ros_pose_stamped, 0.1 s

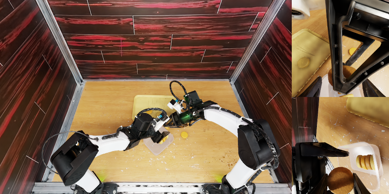R 287 -44 142, -9 81 -59, 29 -54 -79, 40. L 278 -25 124, 43 -73 -53, -85 -52 2, 64. Camera -116 57 885, 62 1 -78, 1 -100 -1
right_pose: {position: {x: 0.2868, y: -0.0438, z: 0.1419}, orientation: {x: -0.878, y: -0.151, z: -0.028, w: 0.454}}
right_gripper: {position: 0.0403}
left_pose: {position: {x: 0.2776, y: -0.0246, z: 0.1240}, orientation: {x: 0.764, y: -0.424, z: 0.420, w: 0.246}}
left_gripper: {position: 0.0644}

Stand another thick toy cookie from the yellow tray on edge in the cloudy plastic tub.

right_pose: {position: {x: 0.2865, y: -0.0449, z: 0.1410}, orientation: {x: -0.878, y: -0.150, z: -0.028, w: 0.454}}
right_gripper: {position: 0.0344}
left_pose: {position: {x: 0.2807, y: -0.0301, z: 0.1400}, orientation: {x: 0.747, y: -0.427, z: 0.440, w: 0.256}}
left_gripper: {position: 0.0640}
